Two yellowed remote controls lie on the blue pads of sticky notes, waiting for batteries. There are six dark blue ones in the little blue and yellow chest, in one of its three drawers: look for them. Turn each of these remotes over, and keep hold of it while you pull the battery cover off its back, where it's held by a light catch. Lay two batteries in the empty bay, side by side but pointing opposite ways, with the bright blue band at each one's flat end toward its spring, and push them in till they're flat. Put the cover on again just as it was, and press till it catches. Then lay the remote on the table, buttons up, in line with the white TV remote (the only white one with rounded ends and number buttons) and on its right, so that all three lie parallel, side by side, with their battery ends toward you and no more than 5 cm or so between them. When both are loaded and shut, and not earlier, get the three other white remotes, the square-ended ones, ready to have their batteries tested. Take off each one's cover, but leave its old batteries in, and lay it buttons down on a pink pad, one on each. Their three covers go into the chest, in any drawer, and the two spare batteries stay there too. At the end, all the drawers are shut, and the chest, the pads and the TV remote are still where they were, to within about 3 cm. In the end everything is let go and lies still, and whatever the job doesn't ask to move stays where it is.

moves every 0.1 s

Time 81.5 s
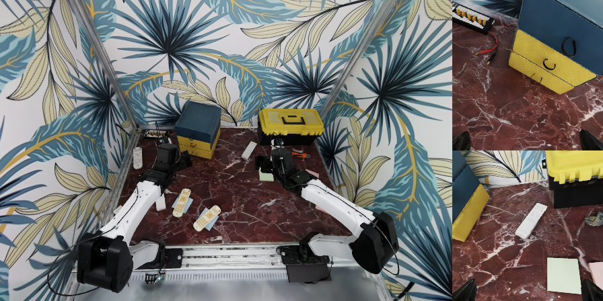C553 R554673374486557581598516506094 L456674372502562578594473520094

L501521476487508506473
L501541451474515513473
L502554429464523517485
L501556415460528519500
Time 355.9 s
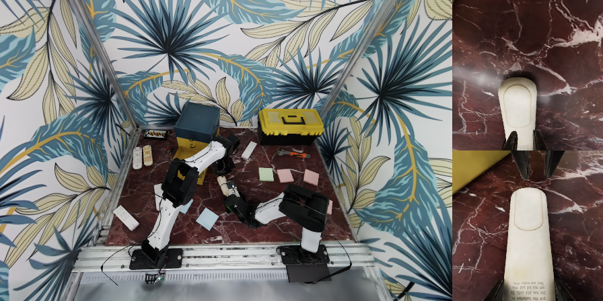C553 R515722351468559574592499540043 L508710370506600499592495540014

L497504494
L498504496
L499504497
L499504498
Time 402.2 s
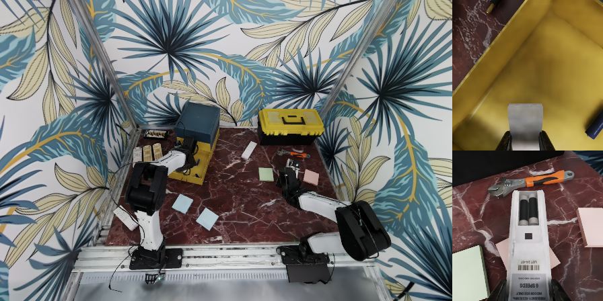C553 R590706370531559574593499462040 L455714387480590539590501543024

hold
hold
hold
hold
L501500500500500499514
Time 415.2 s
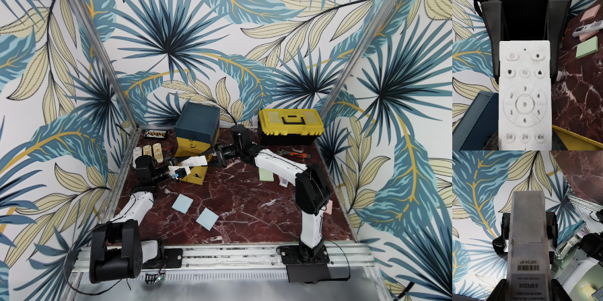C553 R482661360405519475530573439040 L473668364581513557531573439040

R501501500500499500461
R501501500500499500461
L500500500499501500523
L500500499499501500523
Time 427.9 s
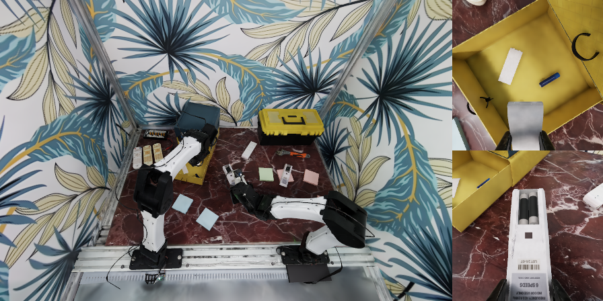C553 R524698355473557577594497535040 L470692381473591530566495575024

R595508516497527489490 L479559524501495505500
R592511512496528491490 L492556517499499503500
R587507511497529494490 L497554510498500503500
R587505510498531497490 L498540506498500503500
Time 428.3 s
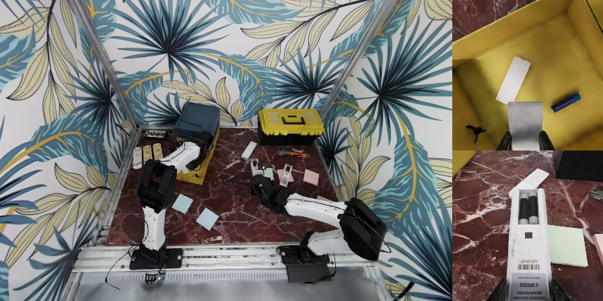C553 R552697363500558581600494504040 L466706383470591529564497577024

R587505508498532499490 L497528505498500503500
R586507507499533500490 L496520503498500503500
R584508505499534502490 L495517500497500503500
R581509506500534503490 L495516500496500503500
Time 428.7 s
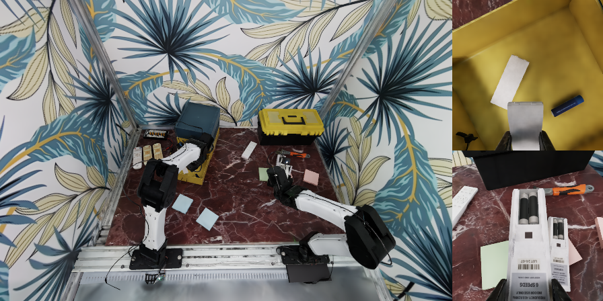C553 R579696369528556578595498468040 L466708384470591529564497577024

R579508508501534504490 L495515500497500503500
R577512507501532503490 L495514501497500503500
R576515508502531503490 L495514501497500503500
R571518507501527502490 L495514501497500503500
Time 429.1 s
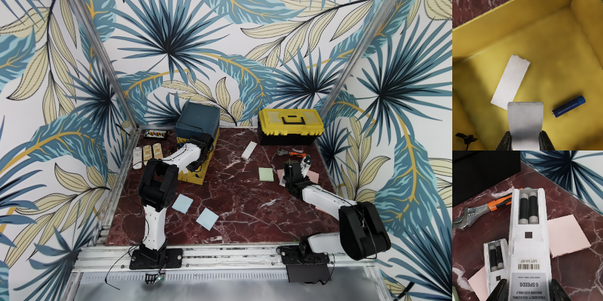C553 R605700371552557564577502436040 L466709384469591528564498577024

R567520506500524501490 L496512501497501503500
R550519503498517500490 L497508501498501502500
R535517501496512500490 L499502502
R516510500497505500490 L499499502
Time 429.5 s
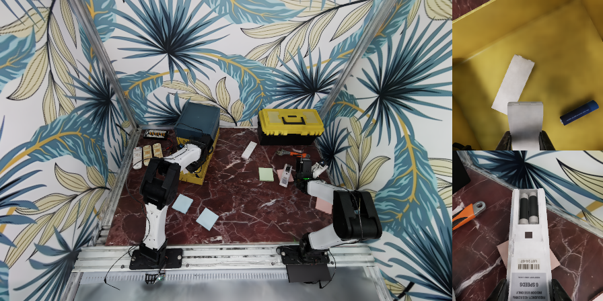C553 R622705372564558550562501421040 L465712383468591526564501577024

R506506501 L500498502
R501505500 L500498501
R500505499
R501506499
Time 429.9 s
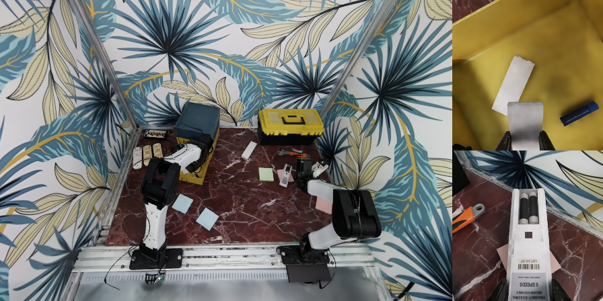C553 R622705372564558551561501421039 L465712384468591526564501577024

R501506499
R501506499
R500505499
R500502499
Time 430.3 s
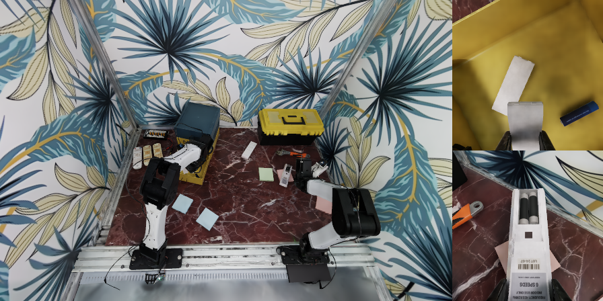C553 R622706372564558550561500421039 L465712384468591526564501577024

hold
hold
hold
hold
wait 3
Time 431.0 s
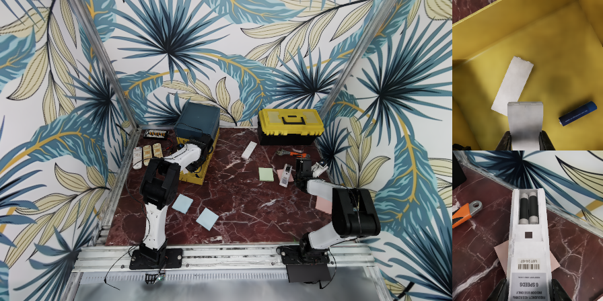C553 R622706372564559549561500421039 L465712384468591526564501577024

hold
hold
hold
L500500500500500500514
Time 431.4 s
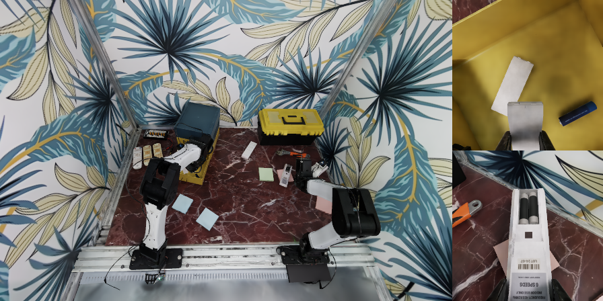C553 R622706372564559549561499421039 L465712384468591526564501577026

L500500500500500500513
L500500500500500500509
hold
hold
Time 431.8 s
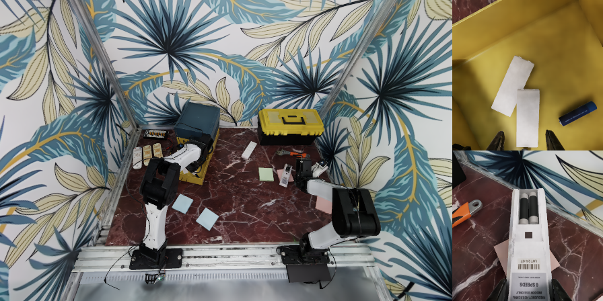C553 R622706372564559549561499421039 L465712384468591526564501577036

hold
L499483496499500501500
L497466492497500502500
L501449493499502501500
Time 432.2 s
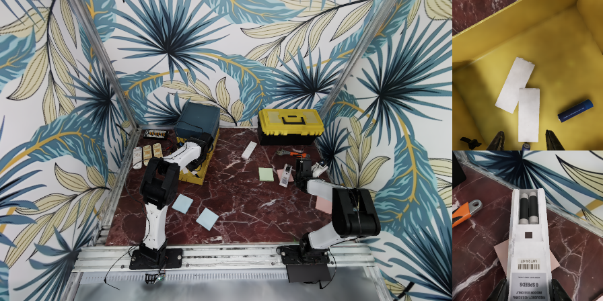C553 R622706372564559549561499421039 L465708384467591525564502577036

L504437494501505500500
L522431499505517498526
L539428506508528497526
L564442513508540498514
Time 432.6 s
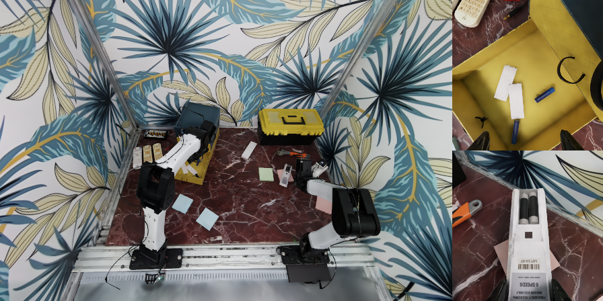C553 R622706372564559549561499421039 L471687387473589537575496566061

L581457518508548498500
L591476521508551500500
L595492524508553502500
L597509527510551503500
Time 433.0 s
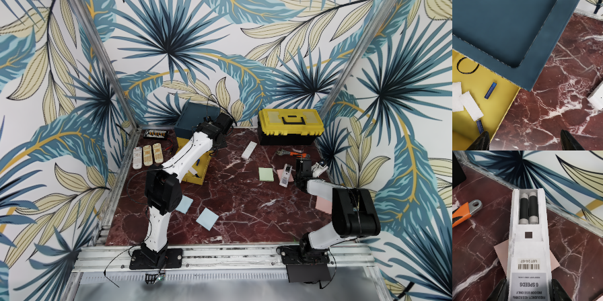C553 R622706372564559549561499421039 L497676394494584553597492523062

L598516528512550503500
L595522529514547502500
L593523531515545500500
L585532530514540499500
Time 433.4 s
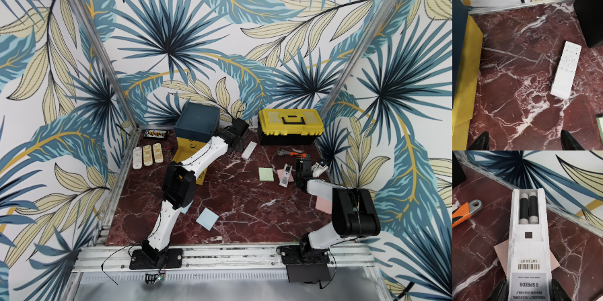C553 R622706372564559549561499421039 L521686402514580558598498479062

L578539529513537499500
L564549526509529498500
L553555523506523497500
L535551516502514497500
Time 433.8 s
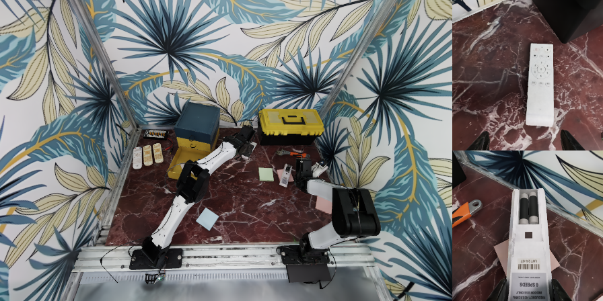C553 R622706372564559549561499421039 L536704410526578556590502456062

L522546510500508498500
L516524506501505497500
L515506505502504495500
L516496505503503494500
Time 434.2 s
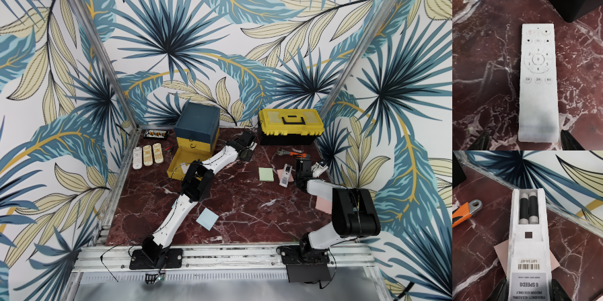C553 R622706372564559549561499421039 L537714410525581554588503453062

L516494505503503494500
L514498503503503495500
L512502502502503496500
L509505501501503497500
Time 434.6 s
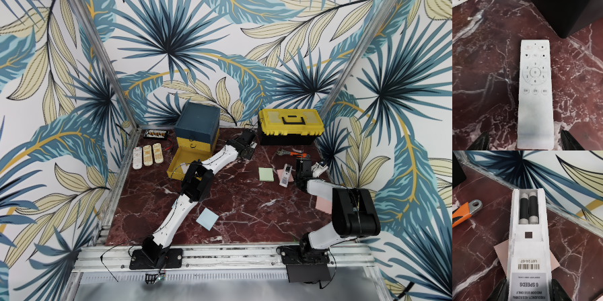C553 R622706372564559549561499421039 L539711412529578556588502453062

L506507500
L504507499
L501504498
L500501499
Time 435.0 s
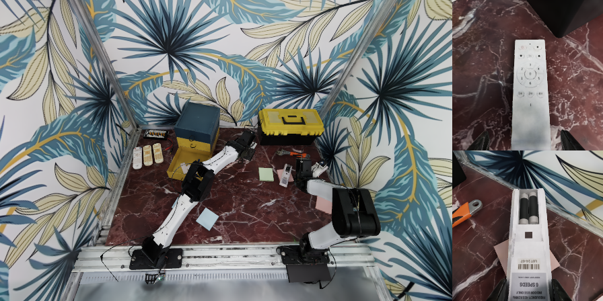C553 R622706372564559549561499421039 L540713412530577555587501451062

hold
hold
hold
hold
hold
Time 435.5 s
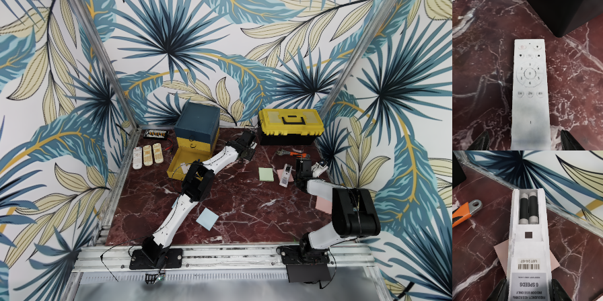C553 R622706372564559549561499421039 L540713412530578555587501451062

hold
L500498499
L500498499
L500498499
L500497500
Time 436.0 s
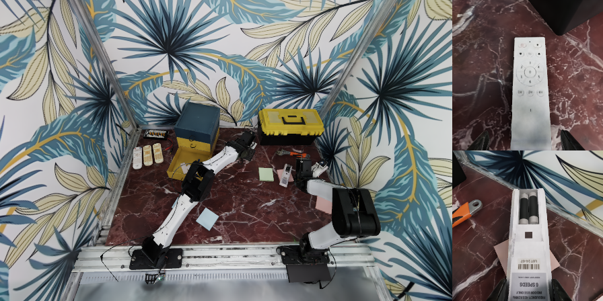C553 R622706372564559549561499421039 L540714412530578555587501451062

L500497500
L501496500
R499510503503500501490 L504503502499500499500
R498519506506501501490 L507509504
R497530507505500501490 L509516507
R496540505 L509526508
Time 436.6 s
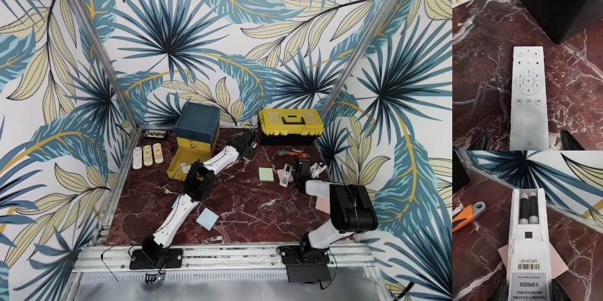C553 R622710374564557551561502421039 L542713414531576556587500451062

R496539499498500501490 L505531504497500501500
R496533495497500501490 L502529501497500502500
R497522494 L501518500
R497516495 L501508501
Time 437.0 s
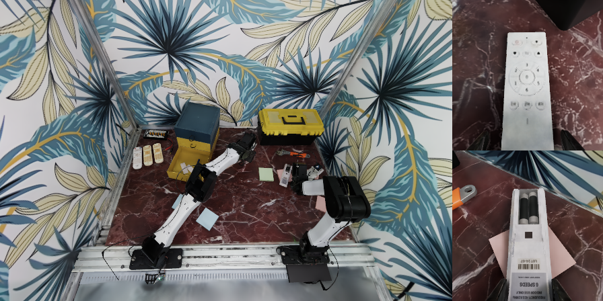C553 R622717374564558550561501421039 L543721415530578554587501451062

R497513495 L502504502
R497512495 L501504501
R497513494 L501504502
R497514494497501501490 L502504501
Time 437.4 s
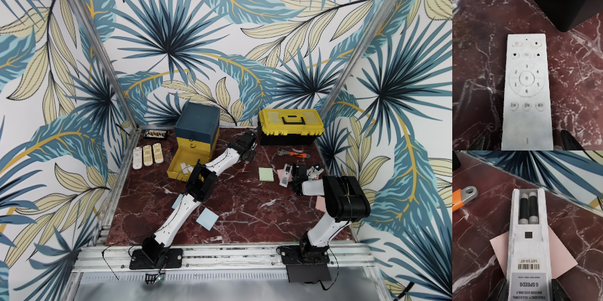C553 R622718374564558551561501421039 L543720415530578555587501451062

R497512494 L501504501
R497508496 L500506500
R499503497 L500506499
L500504499
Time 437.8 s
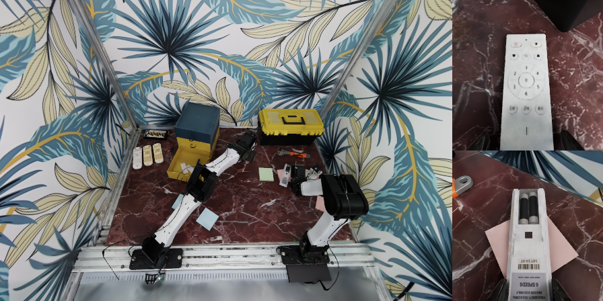C553 R621720373563559549561501421039 L543722415530578555587501451062

hold
hold
hold
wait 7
R500500499500500500518 L500499501500499500460
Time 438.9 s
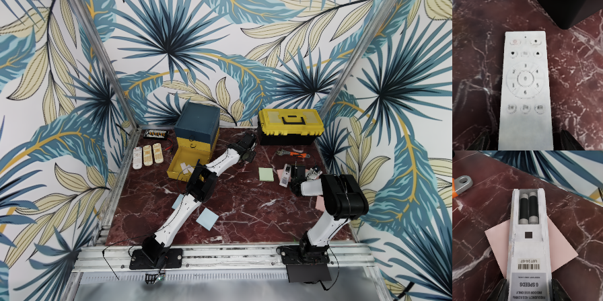C553 R621720373563559549561501421040 L543722415530578554587501451053

R500500500500500500518 L499499500500499500460
R500500500500500500516 L500498501500500500460
L500499501500500499461
L500499501500500500461
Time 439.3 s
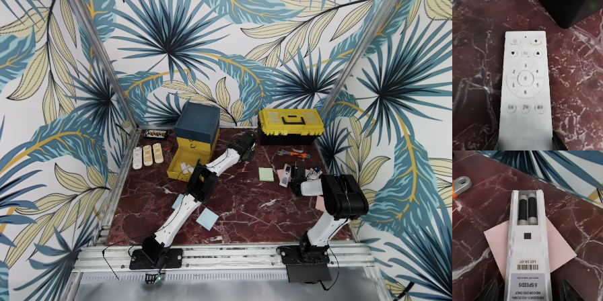C553 R621720373564559549561500420056 L543722415530579554587500451040

L500499501501500500461
R499493499498500500500 L497491496499499500490
R498486497 L495484491498499500490
R496477495497500501500 L496473488497497497490
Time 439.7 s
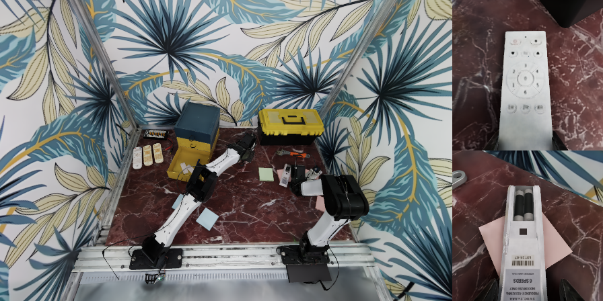C553 R621720371564561547561497421056 L543722414530579553588500452040

R493467497499500502500 L497462486496495495490
R486462500504498509500 L495455488496500492490
R480464500507497516500 L493450490498505489490
R470469496513495529506 L487445488502518490490
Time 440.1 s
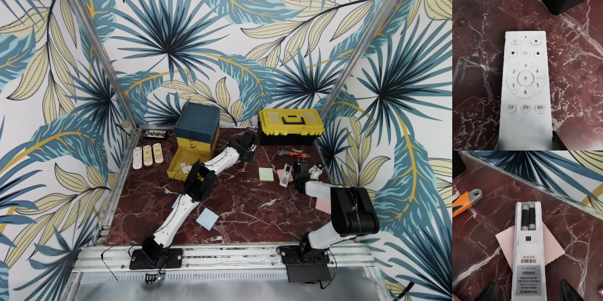C553 R618709371559562551561507421057 L541718407533582546587493451040

R461473494518492539506 L484440488506528491490
R454470492522491546500 L481433488514539491490
R450470489522489549500 L482430485519547489490
R446466489521487551500 L486427477526553486490
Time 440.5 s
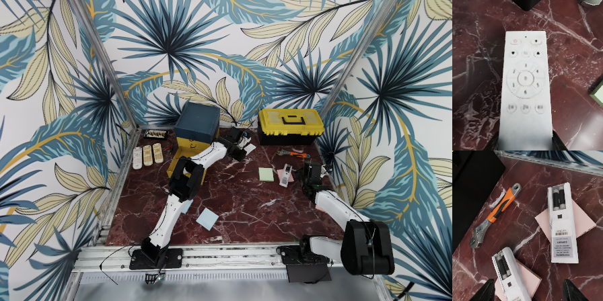C553 R608697368529565570555549432061 L532707402551579535566490426040

R443462489521484552500 L490425472531556482490
R440456487521481552500 L494424466537557478490
R438451485522478552500 L496422462541557474490
R437446482520473550500 L500423459546555470490
